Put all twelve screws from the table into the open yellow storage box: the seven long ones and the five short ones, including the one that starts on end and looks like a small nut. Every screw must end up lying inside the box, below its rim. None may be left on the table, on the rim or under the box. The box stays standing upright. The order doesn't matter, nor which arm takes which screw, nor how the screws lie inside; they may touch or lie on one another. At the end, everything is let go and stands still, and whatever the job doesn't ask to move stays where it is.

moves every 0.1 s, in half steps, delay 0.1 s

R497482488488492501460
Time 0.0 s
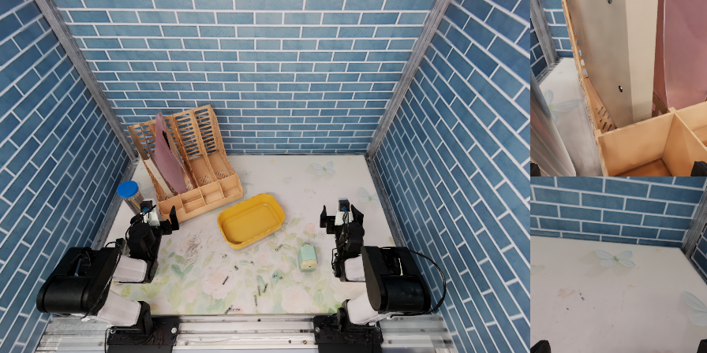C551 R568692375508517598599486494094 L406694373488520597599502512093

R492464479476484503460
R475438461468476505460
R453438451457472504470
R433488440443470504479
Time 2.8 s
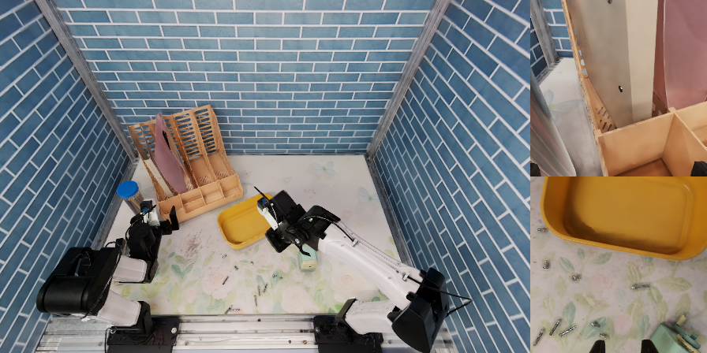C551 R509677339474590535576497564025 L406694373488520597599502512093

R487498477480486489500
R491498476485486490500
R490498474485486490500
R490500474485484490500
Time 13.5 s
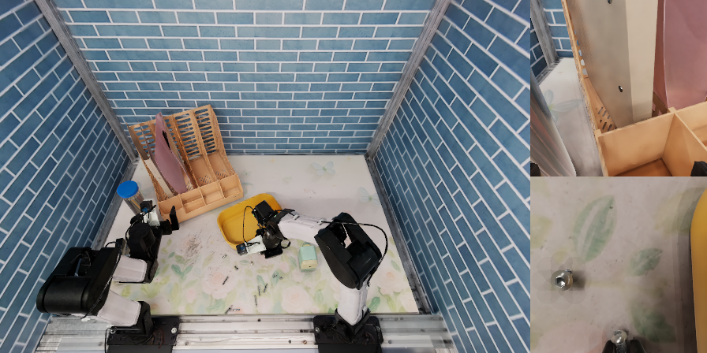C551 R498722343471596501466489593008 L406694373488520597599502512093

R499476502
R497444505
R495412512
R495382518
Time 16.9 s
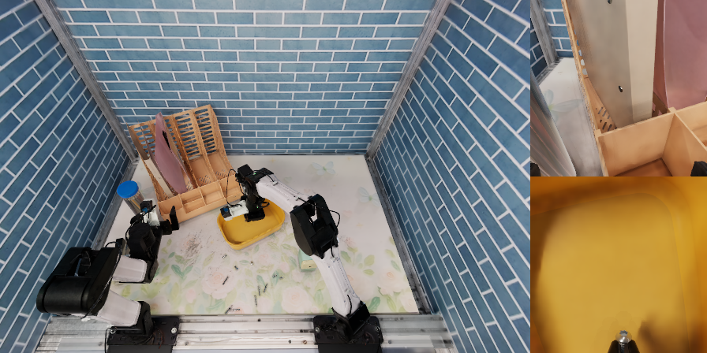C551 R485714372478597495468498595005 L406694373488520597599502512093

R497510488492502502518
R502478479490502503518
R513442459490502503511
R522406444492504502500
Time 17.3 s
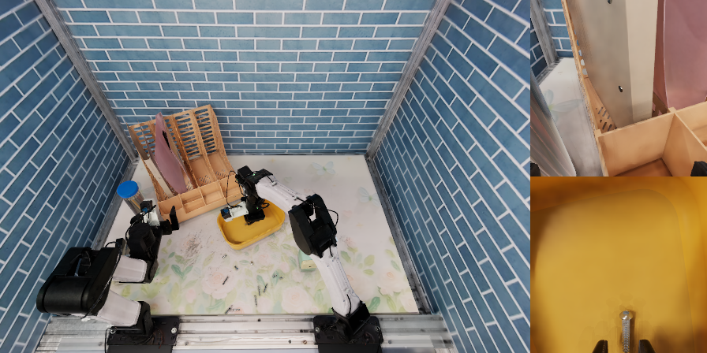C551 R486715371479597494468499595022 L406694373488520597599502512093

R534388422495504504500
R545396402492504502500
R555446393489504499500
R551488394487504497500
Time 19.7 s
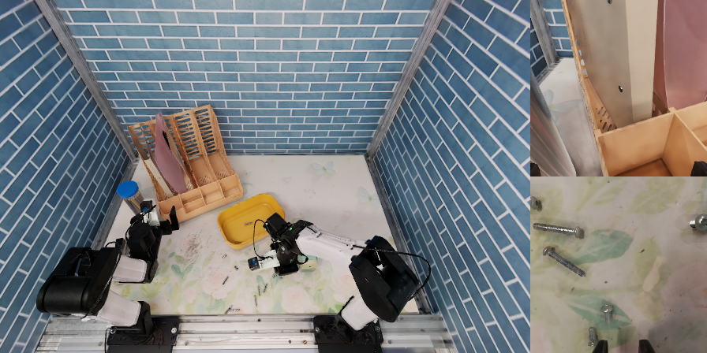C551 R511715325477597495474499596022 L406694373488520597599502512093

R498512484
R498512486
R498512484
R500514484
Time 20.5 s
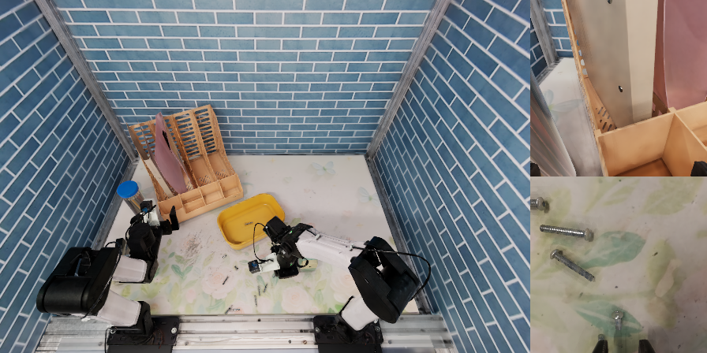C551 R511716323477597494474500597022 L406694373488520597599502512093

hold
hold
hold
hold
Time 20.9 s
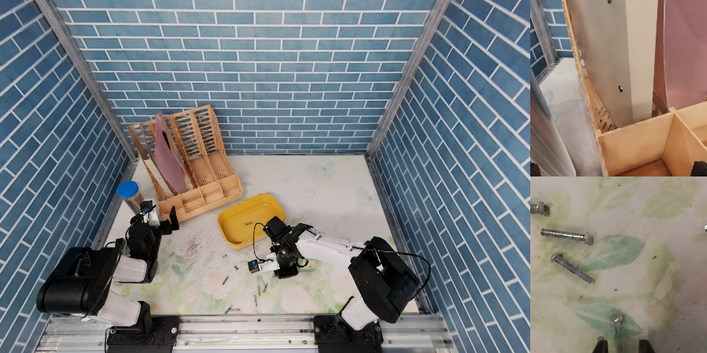C551 R511716323476597493474500597022 L406694373488520597599502512093

R499512496499498498500
R496522495500496500500
R495528495
R496528499
R492524502
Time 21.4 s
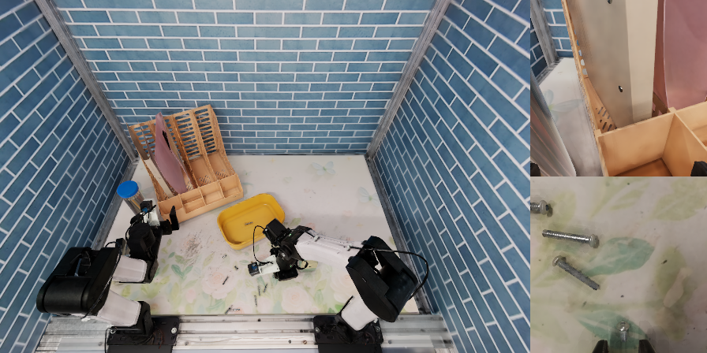C551 R511719322476597493473500596022 L406694373488520597599502512093

R492520502
R494520502
R498520501
R500518500
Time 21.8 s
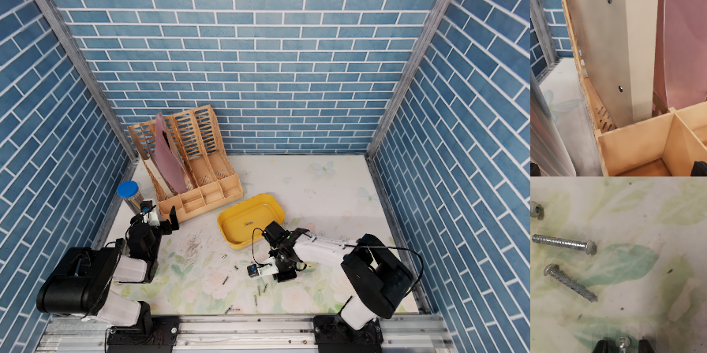C551 R510721322476597493472500596022 L406694373488520597599502512093

R500514500
R500512500
R502512499
R503512497497500497484
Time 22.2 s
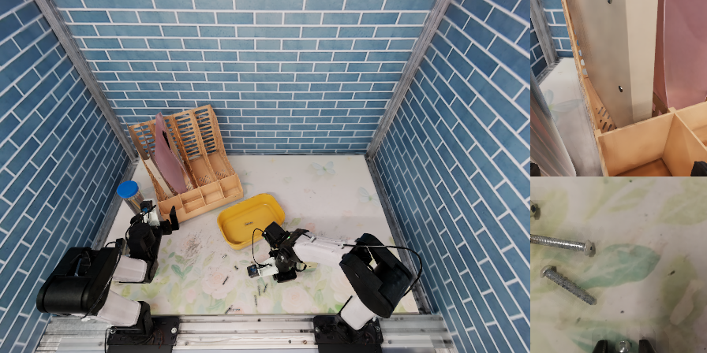C551 R510722322476597493472500596022 L406694373488520597599502512093

R503512497497500497484
R501494502499500496493
R500476506
R497442511
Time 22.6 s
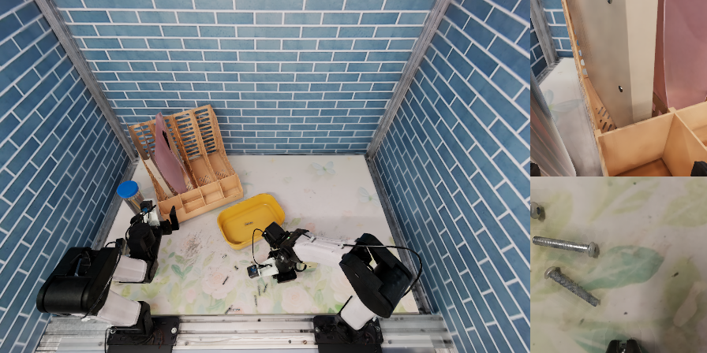C551 R510722321476597492472501596007 L406694373488520597599502512093

R496410514
R494378523
R495360526
R504398515
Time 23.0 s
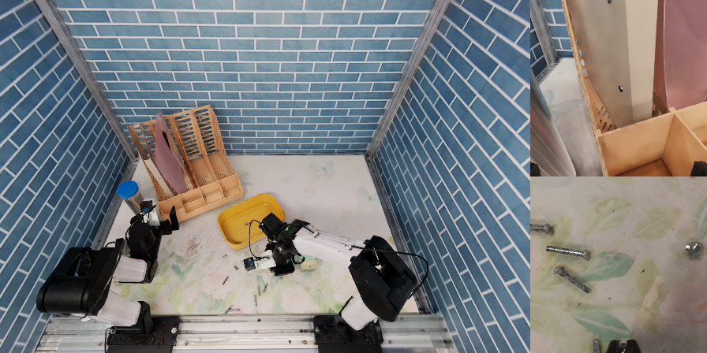C551 R506710325474596493472499596007 L406694373488520597599502512093

R516444500496500493500
R530484487493500491500
R524490491496500493500
R516488498
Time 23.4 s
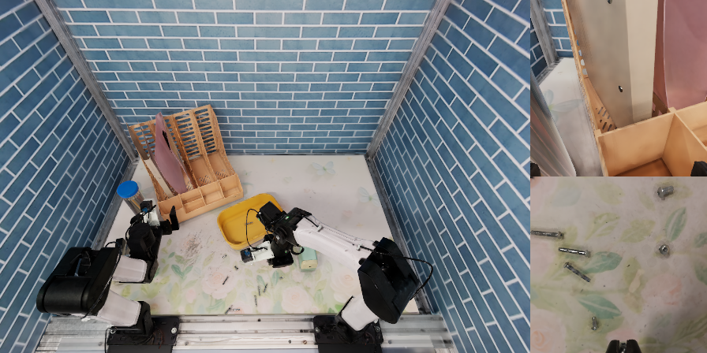C551 R506701326475597492473501596007 L406694373488520597599502512093

R511488501
R507488504
R504488505
R500490506
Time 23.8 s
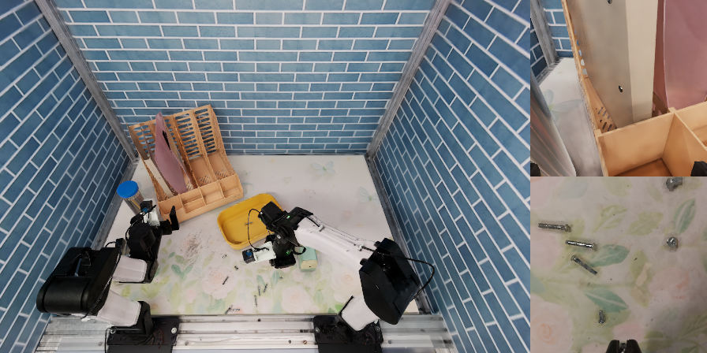C551 R508701325477597491473503596007 L406694373488520597599502512093

R498492507
R498496507
R499498504
hold
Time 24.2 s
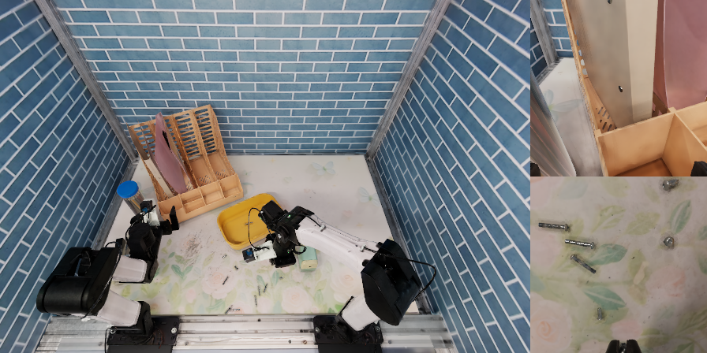C551 R508700325476597492472501596007 L406694373488520597599502512093

hold
R491490526500498500500
R481478549
R473480572500496500500
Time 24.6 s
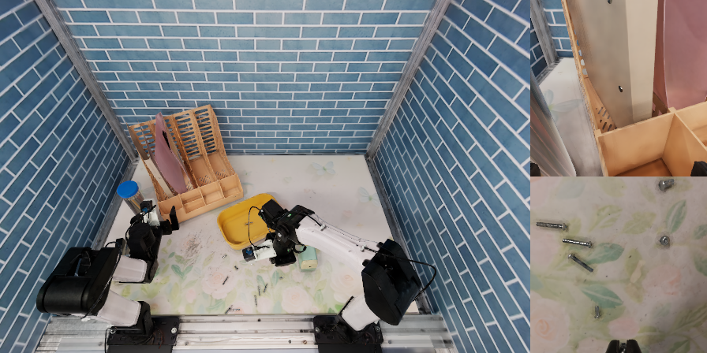C551 R507698328476597493472500596007 L406694373488520597599502512093

R474496576497494497500
R481512559492494494500
R479518560492492494500
R478520560492492494500
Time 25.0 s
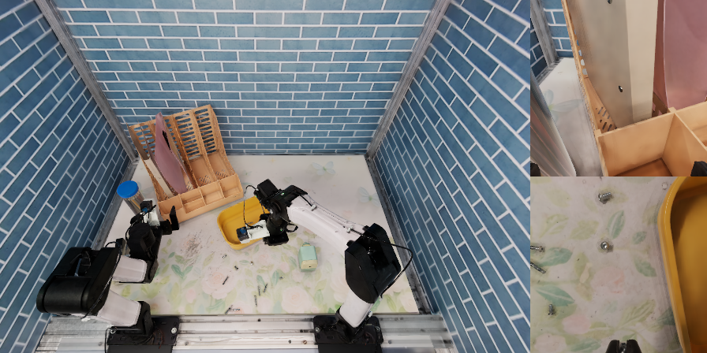C551 R502694342474597496472497596007 L406694373488520597599502512093

R477522558493494496500
R478532560491494496500
R478538560490494494500
R478542556491494496500
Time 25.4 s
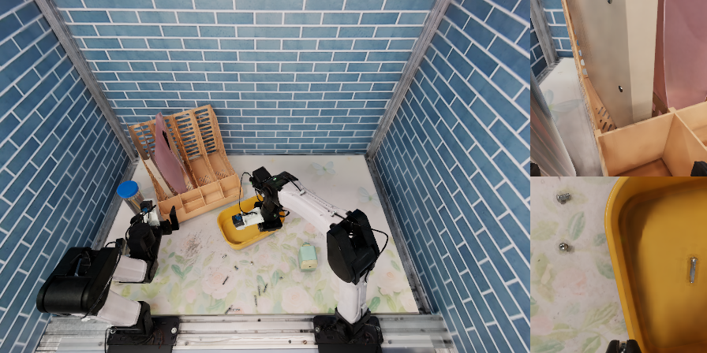C551 R498695354475597496470497595007 L406694373488520597599502512093

R479554552491494496500
R481564549491494496500
R480566545491494496500
R482582538491494496500
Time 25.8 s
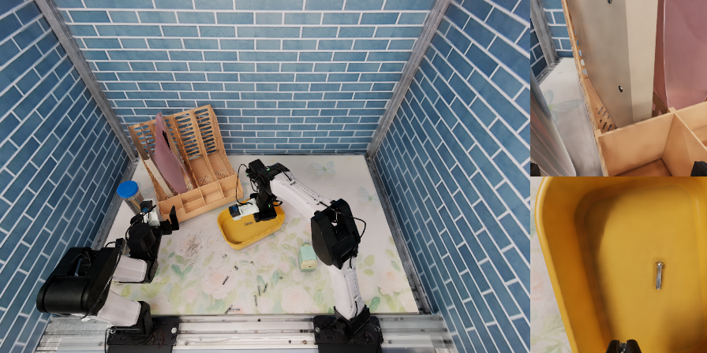C551 R494700365476597495468497595007 L406694373488520597599502512093

R486592531491494496500
R486590525491496498500
R486590523494496500500
R488586516496496501500
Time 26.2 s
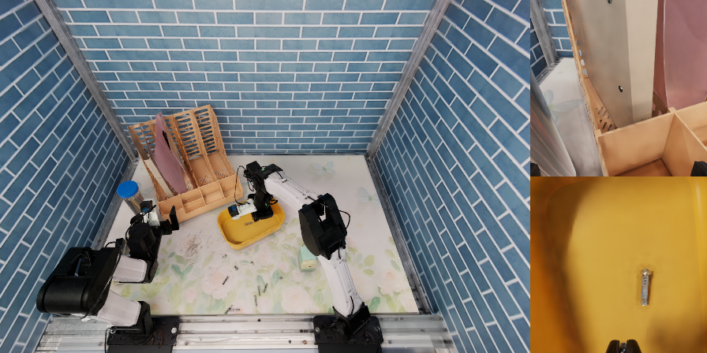C551 R492710370478597492466500594007 L406694373488520597599502512093

R488568510
R490554503
R498514492494496502516
R504482484492494500516
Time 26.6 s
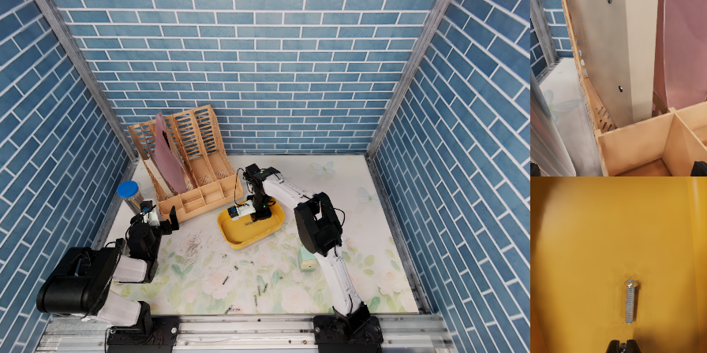C551 R491715373477597494465498594009 L406694373488520597599502512093

R513442465491494498510
R521406450492494500500
R532406431494494500500
R537414419494494502500
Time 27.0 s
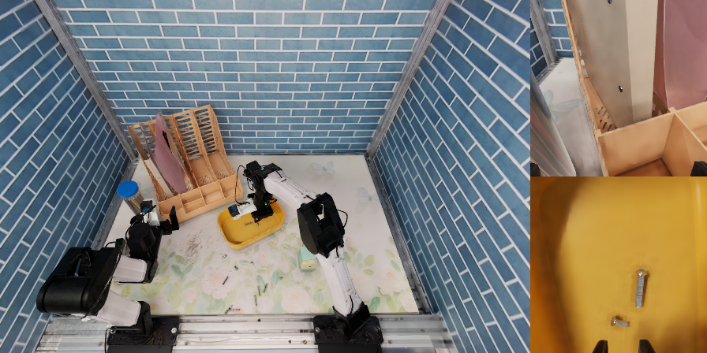C551 R493707371478597492463499593022 L406694373488520597599502512093

R541440409492494500500
R543480403489494497500
R543506403489494497500
R543516403491494498500
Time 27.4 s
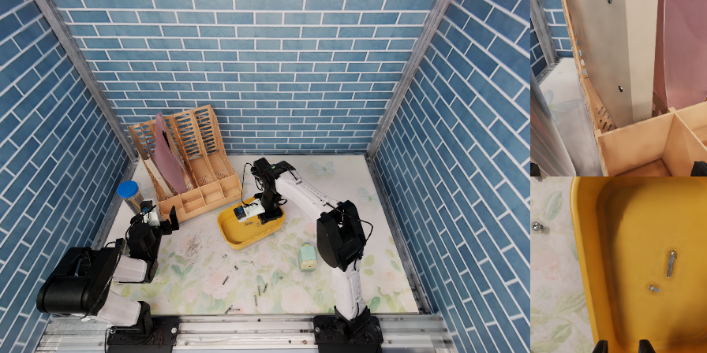C551 R500696359478597492461499592022 L406694373488520597599502512093

R521512436497496503500
R513516442499494504500
R512526440499494504500
R523540421497494503500
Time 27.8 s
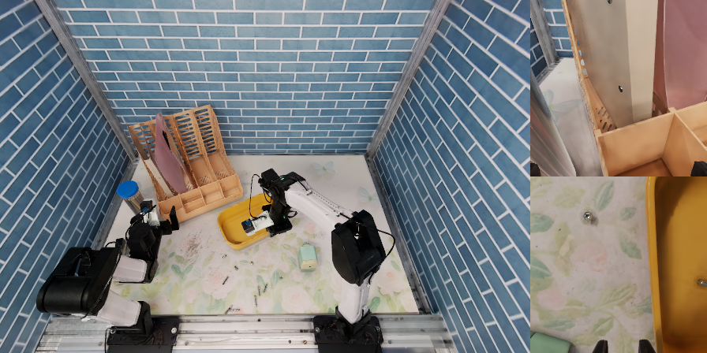C551 R507697348479597490460501592022 L406694373488520597599502512093

R514528440497494505500
R512530447500496506500
R510538447502496506500
R521554426497494505500
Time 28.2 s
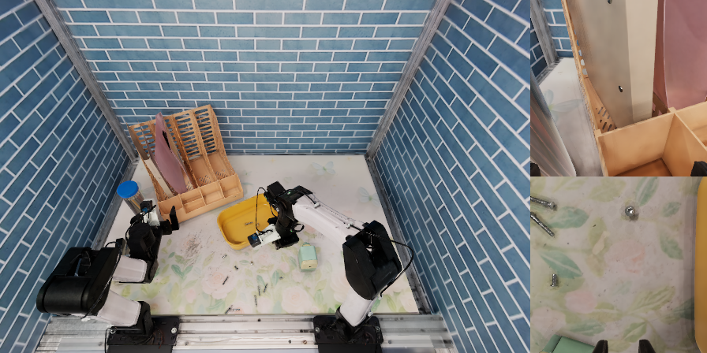C551 R512700339480597490458501591022 L406694373488520597599502512093

R509540443497496505500
R504538455500496506500
R500538463500496506500
R504544455497496505500
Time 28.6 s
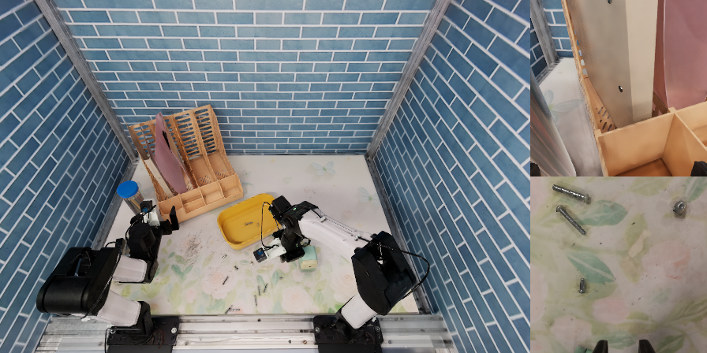C551 R515706330480597490456501590022 L406694373488520597599502512093

R503538458497498503500
R497534468
R494532473497498505500
R495530476
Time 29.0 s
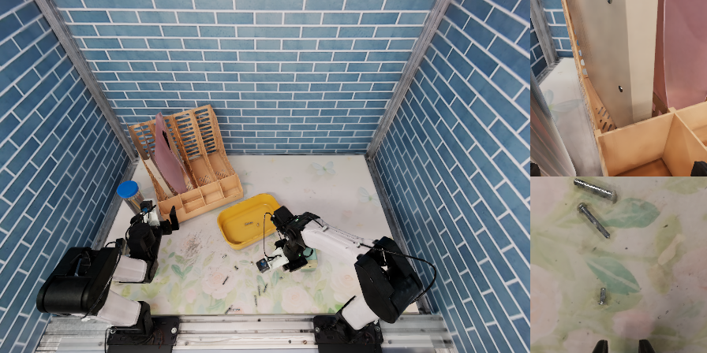C551 R517711325480597489454500589022 L406694373488520597599502512093

R497528476
R495524476
R495524476495498504500
R493526477495498504500
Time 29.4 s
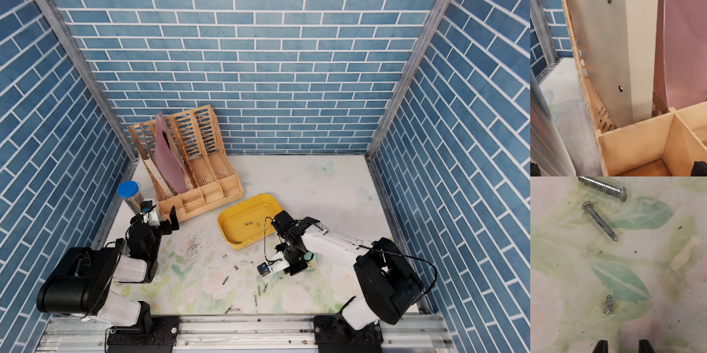C551 R517714324480597490454500589022 L406694373488520597599502512093

R493524477495498504500
R496520478494498502500
R495514481494500502500
R497512482494500502500
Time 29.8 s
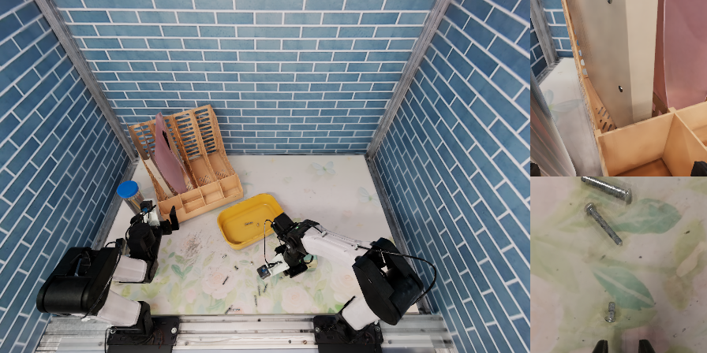C551 R517715323479597490453499588022 L406694373488520597599502512093

R497512482492500502500
R499512482492500502500
R498512484494500502500
R499508488
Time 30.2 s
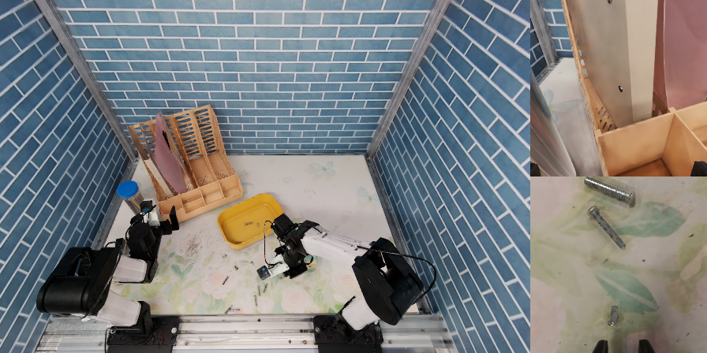C551 R517716322479597489453499588022 L406694373488520597599502512093

R498504494
hold
hold
hold
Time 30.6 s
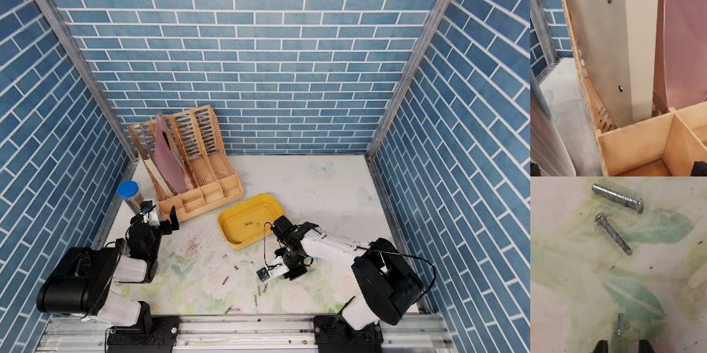C551 R516717321478597488453500588022 L406694373488520597599502512093

hold
R501512498499512498500
R499520496498522499500
R497522497499520498500
R492518502502512499500
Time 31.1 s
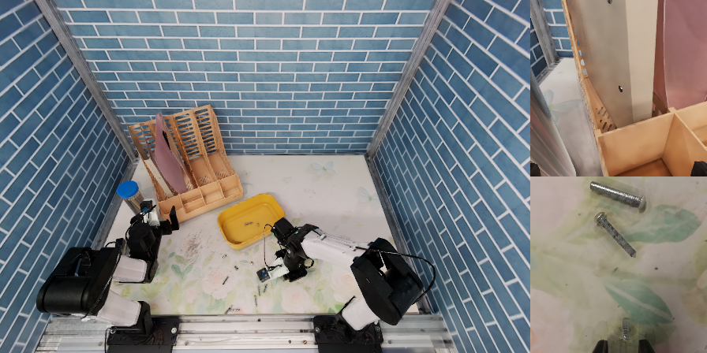C551 R517719320478597488457502590022 L406694373488520597599502512093

R491516505502506501500
R493518506
R497520503
R498518501
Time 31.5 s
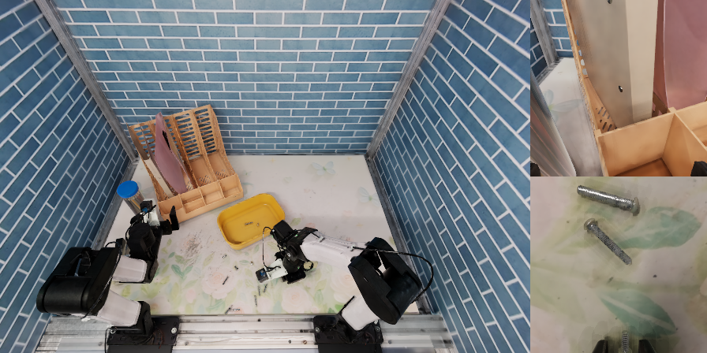C551 R516721320477597489461501592022 L406694373488520597599502512093

R498514501
R500512500
R499510502
R501510502
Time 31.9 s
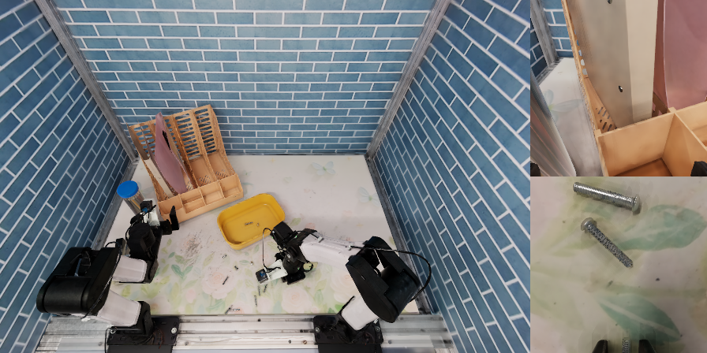C551 R516722320477597489461501592022 L406694373488520597599502512093

R501510502
R501510502
R501508502501500498484
R500508500501500498484
R501492502501500498493
R499476504
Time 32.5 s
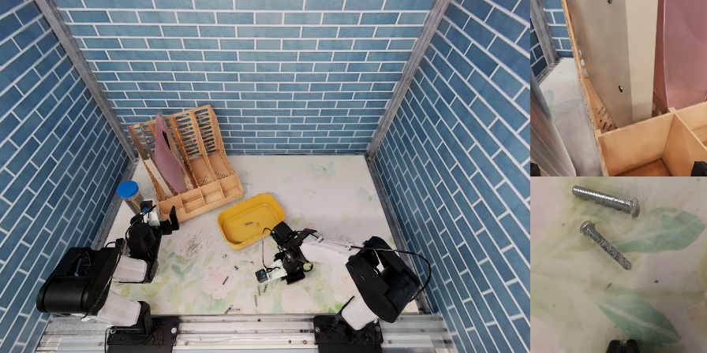C551 R516722320476597489462501592007 L406694373488520597599502512093

R498444507
R497410511
R490372524
R491354527
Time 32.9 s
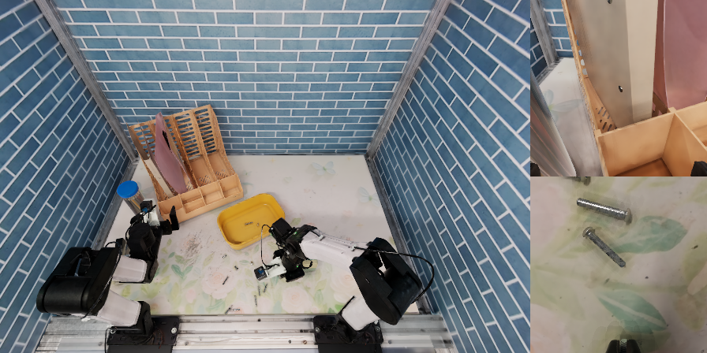C551 R514715321476596489461500592007 L406694373488520597599502512093

R502396514
R517444495495500491500
R526482482493498490500
R523488487495498491500
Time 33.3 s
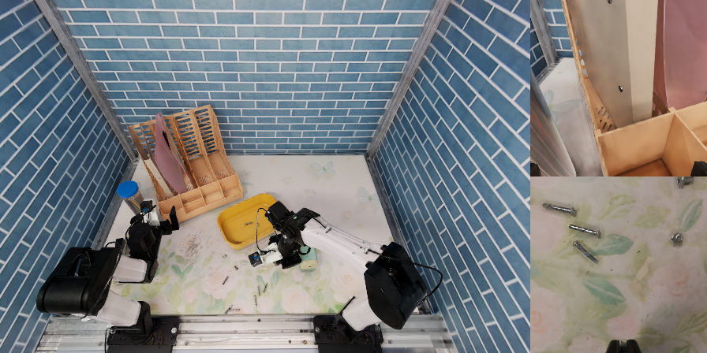C551 R511702325475596491462499592007 L406694373488520597599502512093

R515486496
R510486499
R507486504
R502486508
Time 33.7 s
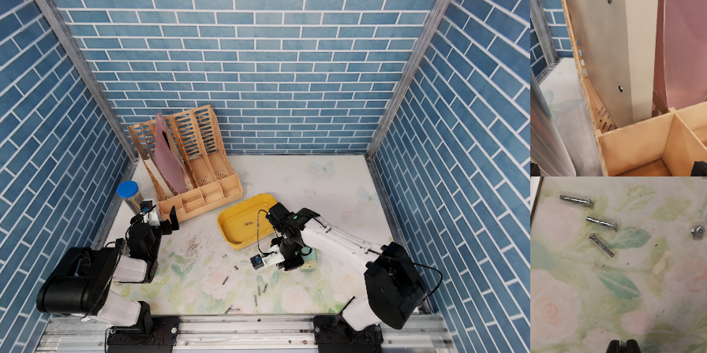C551 R513702323478597488461503592007 L406694373488520597599502512093

R500488506
R499492504
hold
hold
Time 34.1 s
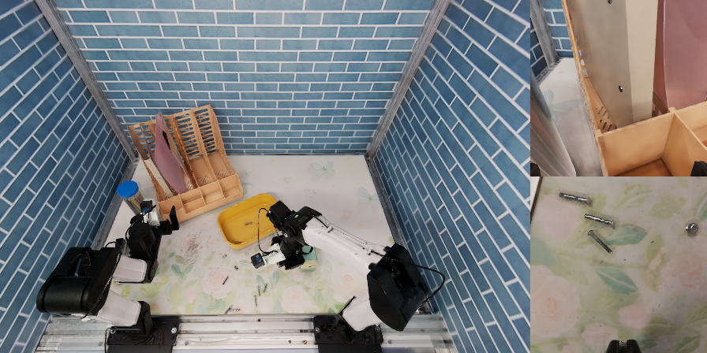C551 R513700323478597489461501592007 L406694373488520597599502512093

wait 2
R480494524501516502500
R464488548501530502500
R465490545499530502500
R461500553496532501500
